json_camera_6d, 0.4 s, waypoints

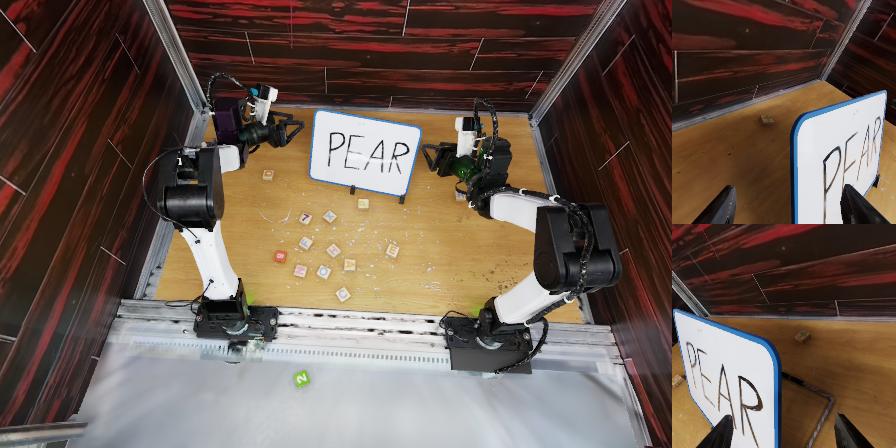R 257 -199 902, -50 -60 63, 85 -19 50, 64. L -113 -276 937, 83 -39 40, 56 50 -66, 61. Camera 889, 0 -46 -89
{"right": {"position": [0.257, -0.199, 0.902], "rotation": [0.182, -0.779, -0.600, 0.847, -0.185, 0.498], "gripper": 0.064}, "left": {"position": [-0.113, -0.276, 0.937], "rotation": [-0.057, -0.771, -0.635, 0.558, 0.502, -0.660], "gripper": 0.061}}

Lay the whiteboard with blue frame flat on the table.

{"right": {"position": [0.254, -0.203, 0.895], "rotation": [0.193, -0.767, -0.612, 0.838, -0.195, 0.509], "gripper": 0.065}, "left": {"position": [-0.108, -0.275, 0.938], "rotation": [-0.055, -0.780, -0.623, 0.532, 0.505, -0.679], "gripper": 0.061}}
